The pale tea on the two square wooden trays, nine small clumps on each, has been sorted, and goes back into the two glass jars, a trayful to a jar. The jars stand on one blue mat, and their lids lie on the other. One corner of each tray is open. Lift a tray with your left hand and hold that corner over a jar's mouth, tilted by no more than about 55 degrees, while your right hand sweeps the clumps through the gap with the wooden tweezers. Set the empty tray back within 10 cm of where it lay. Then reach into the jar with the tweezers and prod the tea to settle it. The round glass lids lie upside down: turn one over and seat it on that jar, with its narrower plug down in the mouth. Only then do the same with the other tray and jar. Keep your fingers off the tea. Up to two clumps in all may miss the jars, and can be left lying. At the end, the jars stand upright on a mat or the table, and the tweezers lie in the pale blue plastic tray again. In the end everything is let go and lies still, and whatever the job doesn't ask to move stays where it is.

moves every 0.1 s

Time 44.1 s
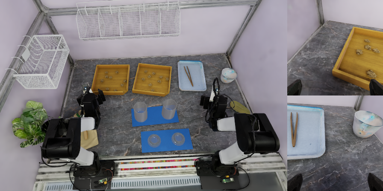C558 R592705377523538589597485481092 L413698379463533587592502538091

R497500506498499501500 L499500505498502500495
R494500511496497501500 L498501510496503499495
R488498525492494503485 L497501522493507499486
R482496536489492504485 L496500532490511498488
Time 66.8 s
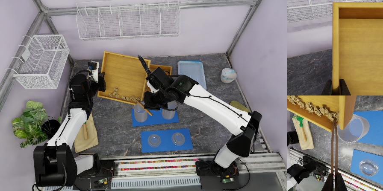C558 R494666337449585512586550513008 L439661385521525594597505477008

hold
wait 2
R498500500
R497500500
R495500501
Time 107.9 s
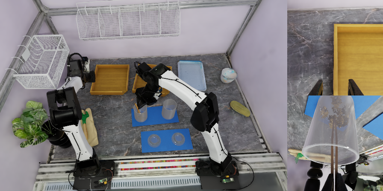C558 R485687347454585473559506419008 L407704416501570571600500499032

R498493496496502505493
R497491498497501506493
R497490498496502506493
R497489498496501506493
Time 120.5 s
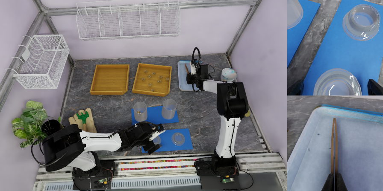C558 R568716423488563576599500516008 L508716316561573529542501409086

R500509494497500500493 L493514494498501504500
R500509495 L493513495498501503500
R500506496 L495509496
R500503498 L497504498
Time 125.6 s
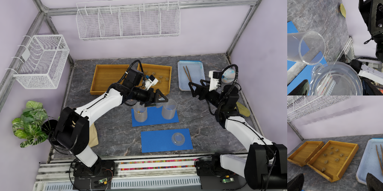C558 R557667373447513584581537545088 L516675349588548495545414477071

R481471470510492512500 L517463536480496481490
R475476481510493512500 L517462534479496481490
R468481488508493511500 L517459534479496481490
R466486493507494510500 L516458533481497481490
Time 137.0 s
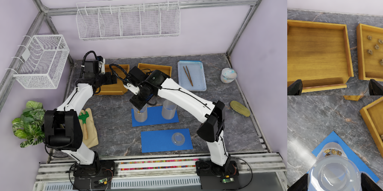C558 R487677352475594524562496578071 L443683397519566572598480492089

hold
R499504500
R499507500
R498514501
R496516501
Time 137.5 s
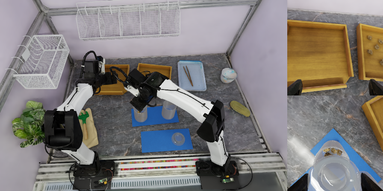C558 R487682351478595522562496578071 L443683397519566572598480492089

R495508502502500503490
R494503503503500504490
R493499504504500505490
R495499502503500504490
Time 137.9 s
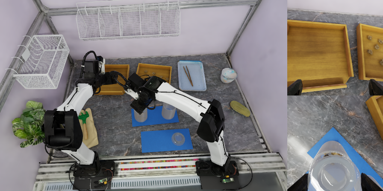C558 R487689351479595522562496578071 L443683397519566572598480492089

R496496501503500504490
R496493502503500505490
R497494501503500504490
R500494501502501504490
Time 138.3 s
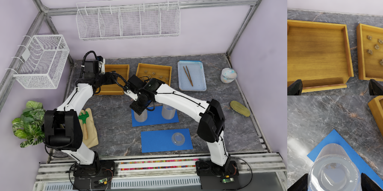C558 R486690351477595523562496579071 L443683397519566572598480492089

R501497500502501503490
R500498500
R500500501
R500501501
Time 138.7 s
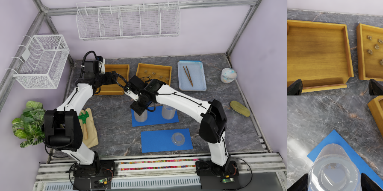C558 R486691351476594524562496579071 L443683397519566572598480492089

hold
hold
R500501501500500501521
R500501501500500501521
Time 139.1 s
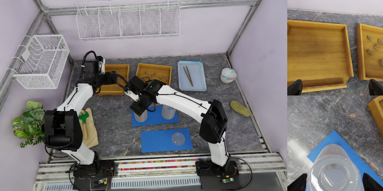C558 R486691351475594524562496579084 L443683397519566572598480492089

R500500501500501501514
R499496501
R500496500
R501497500
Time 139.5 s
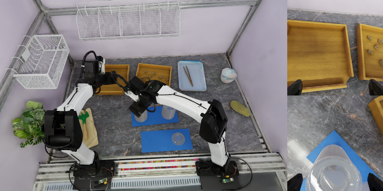C558 R486692351475594524562496578091 L443683397519566572598480492089

R501497500
R501497500
R501497500
R501497500
R500497500
R500497500
R500497500
R500497500
R500497500
R500497500
R499497501
R499497500
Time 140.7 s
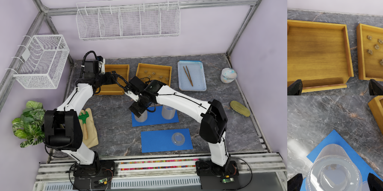C558 R486692351475594524562496578091 L443683397519566572598480492089

R499497501
hold
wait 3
R500496500
R500491500
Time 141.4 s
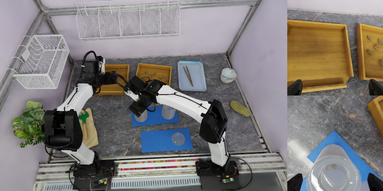C558 R486691351475594524562496578091 L443683397519566572598480492089

R500480500
R501473500
R510473504500501499500 L507504503499501502495
R519481508499503498500 L514508506498501503495
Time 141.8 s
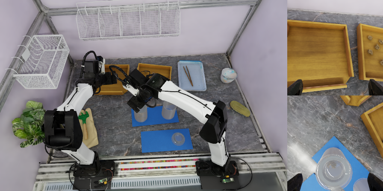C558 R484680352471592527562497578091 L442683397519566572598480492088

R532495514499506497490 L524514512496502505482
R539499521500508498490 L533520517494503507484
R540498522502508500495 L535522519493502507492
R537499522503507501492 L533523517492501508482
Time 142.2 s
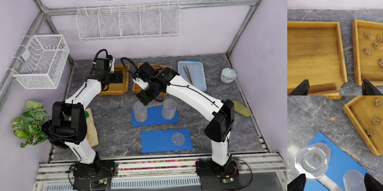C558 R497677360475592530571496571080 L453688401518570569598486488066

R533501523505506502492 L531523516491500508483
R532502526505506502500 L532524517491500509491
R522503520504504502500 L522521511492500507500
R522501522505504502492 L521523509492500508484
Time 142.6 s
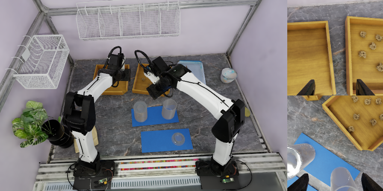C558 R507677366476591534577496564074 L464692407516575565599491486054

R525502523505505502492 L522524509491500508484
R531502525505506502500 L529525514491500509492
R523501520505504502500 L523523508492500507500
R523503521505504502493 L515522501492500506494
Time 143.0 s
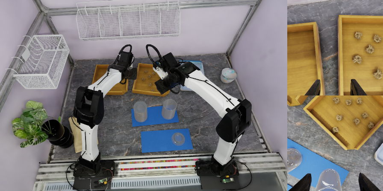C558 R518676374478589540583495556065 L473697411512579560599497484037

R524506521505504502493 L507519499493499505494
R528509524505505502500 L508515504494499505500
R532513527505506503495 L506514503495499504500
R532516528506506503495 L503514500495499503500
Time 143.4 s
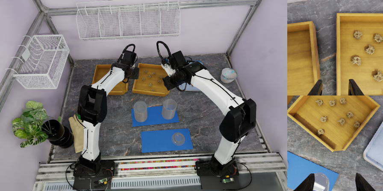C558 R528679381480587544587495548057 L475698413510581558599499484033

R530518527506505503500 L501513496495499503500
R516512519505502503500 L501511497496499502500
R516511521506502503495 L501511498497499502500
R519513523506503503495 L501511499497499502500
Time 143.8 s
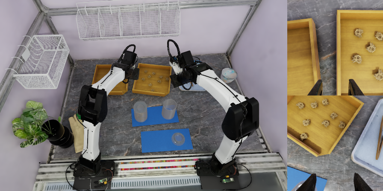C558 R536682387482586548591495542053 L475699413509582557599500485033

R525520525506504503500 L502510499497500502500
R520517520505503502500 L501506499
R520518521505503502500 L500502499
R520520523505504502500
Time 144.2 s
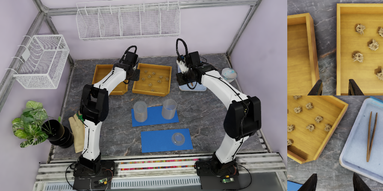C558 R545686394483583554594496535051 L475702412508584554599501485033

R524526526505505502500 L500498501
R519525521503503501500 L500498501
R521530522502504501491 L500498501
R522533523502504502491
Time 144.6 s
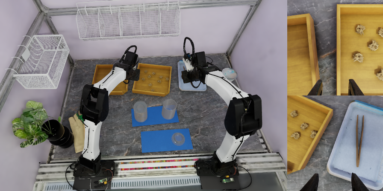C558 R554688400486579559596497527044 L475702412508584554599501485033

R526537525502504502500
R519533519501503502500
R519531518501503501500
R515527517501502501500
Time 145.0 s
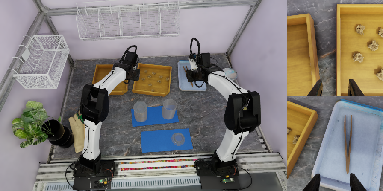C558 R561693405488578561598498521042 L475702412508584554599501485033

R513527517501502501500
R512528515501502501500
R512525513
R509521511501501501500
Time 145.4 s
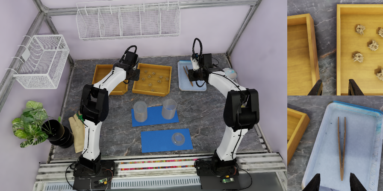C558 R566697410490577563598499518042 L475702412508584554599501485033

R506521509500500501495
R505523508499500501495
R505523507
R506522508500501501500
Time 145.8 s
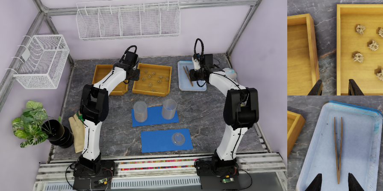C558 R568699411490576564599499516038 L475702412508584554599501485033

R506520508
R504518507
R502519505
R500519503
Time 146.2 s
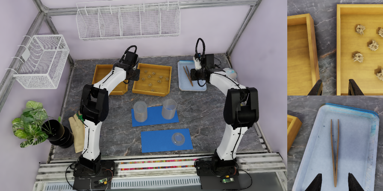C558 R569699413490575565599499515038 L475702412508584554599501485033

R499519503
R499519503
R499519502
R500517501
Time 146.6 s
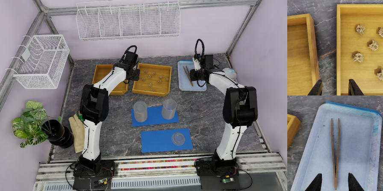C558 R569702413490576565599500516038 L475702412508584554599501485033

R500510500
R500505499
hold
hold
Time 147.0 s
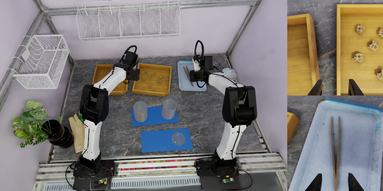C558 R569703413490576564599500516038 L475702412508584554599501485033

hold
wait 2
R500504503502500500500 L502504506
R499509507504500501500 L504509511
R499517515509500501500 L507518520
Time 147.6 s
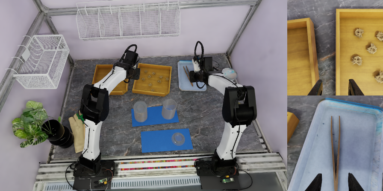C558 R569705414489575566599500516038 L476701414508582556599501485033

R498522520511500502500 L509529523
R499519521512499502500 L508532520
R499513521512500502500 L505531514
R499505520512500502500 L503525510
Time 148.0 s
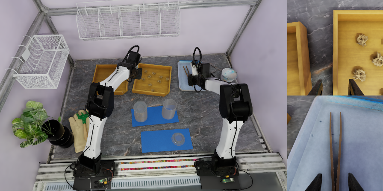C558 R569715418488570570599500517038 L478709420508583555599501485033

R498501518511500501500 L503520509
R498500513508500501500 L504514507
R499501509505500501500 L503515505
R499501507503500501500 L502515504
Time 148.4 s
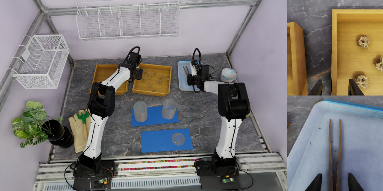C558 R568716421487565575599500517038 L479712422508583555599501485033

R499503505 L502516504
R500505504 L502518504
R500503504 L502517503
R500503504 L502516503
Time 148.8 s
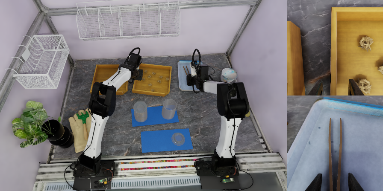C558 R568718421487565575598500517038 L479714423508583555599501485033

R500503504 L501515503
R500502504 L501512503
R500501503 L501511502
R500499503 L501510501
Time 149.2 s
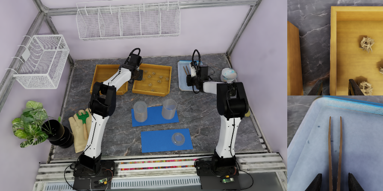C558 R568719421487565575598500517038 L479715423508583555599501485033

R500498503 L501510501
R500499503 L501510501
R500499503 L500510501
R500499503 L500509500
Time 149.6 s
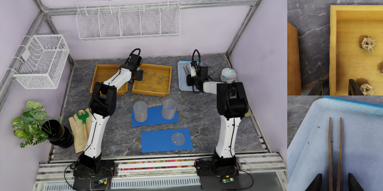C558 R568719422487564575598500517038 L479716424508583555599501485033

R500498502 L500506499
R500497502 L500502500
R500497502
R500497502
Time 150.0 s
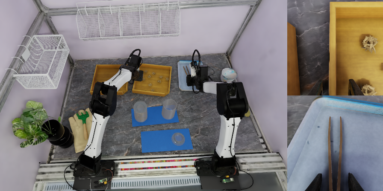C558 R568719422487565575599500517038 L479718424508583555599501484033

R500497502
R500498502
R500497502501500500463 L499501500500500500466
R500498502501500500463 L499500500500500500466
R500499501501500500486 L499501499500500500488
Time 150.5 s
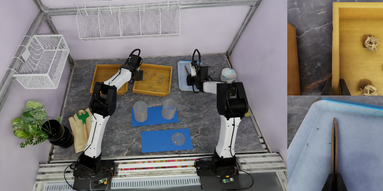C558 R568718422487564576599500517008 L479718424508583555599501484008

R499500500500500500493 L500501498500500500492
R499500500500500500493 L500501499500500500492
R499501499500500500493 L500501498500500500492
hold
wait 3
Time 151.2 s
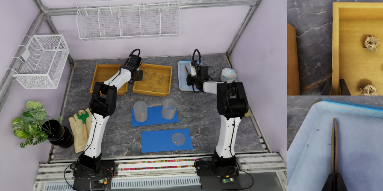C558 R568718422487563576599500517008 L479718424509583555599500484008

hold
hold
hold
hold
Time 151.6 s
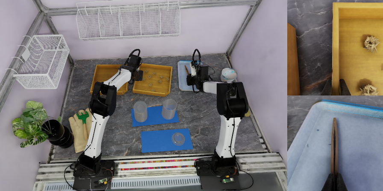C558 R568718422487563576599500517008 L479718424509583555599500484008

hold
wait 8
R500494500 L499496498
R500489500 L499491498
R499476499 L499479496
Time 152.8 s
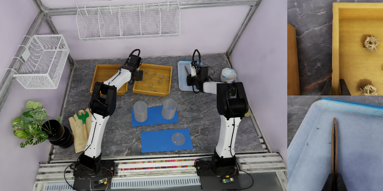C558 R568719422487564576599500517008 L479718424509583555599500484008

R499462498 L499466494
R494444490498500501493 L498454491
R490428485497499503493 L497443489
R485423482498499504493 L497440490
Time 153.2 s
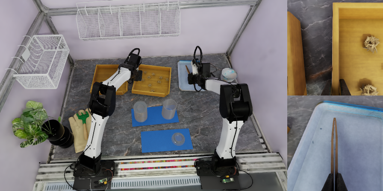C558 R568709419487567573599502516008 L477715420506586550599502485008

R481429479498498504493 L500439493506501498492
R478443474495497504493 L502438497509501497492
R483464478494497503493 L506443502510502495492
R484464477494498503493 L508444503511502494492
